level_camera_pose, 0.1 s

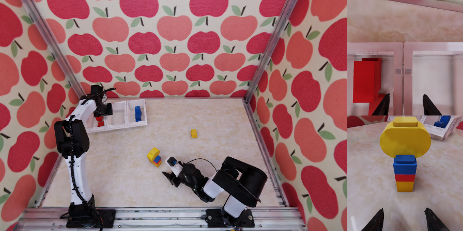R -37 831 343, -73 41 55, 60 0 80, 56. L -422 801 691, -7 89 45, 99 0 16, 47. Camera 873, -1 77 64, 100 1 0
R491708336427541555560500580056 L395700423493589545599500516047

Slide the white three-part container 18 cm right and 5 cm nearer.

R491708336427541555560500580055 L394700423493589545599500516005
